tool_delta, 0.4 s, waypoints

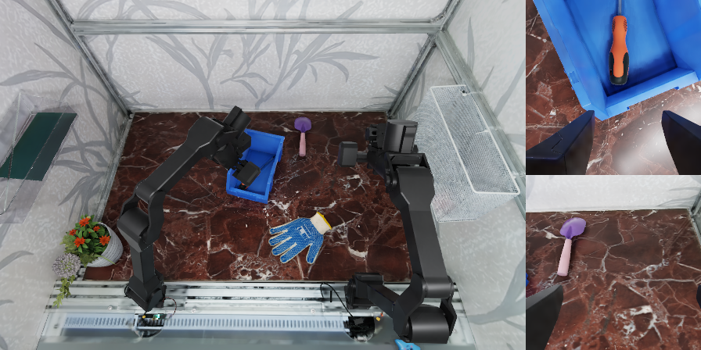R 279 616 430, 3 64 77, 100 0 -4, 86. L -94 727 434, 13 97 19, 77 2 -64, 43. Camera 908, -1 87 49, 100 1 0

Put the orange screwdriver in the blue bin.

done
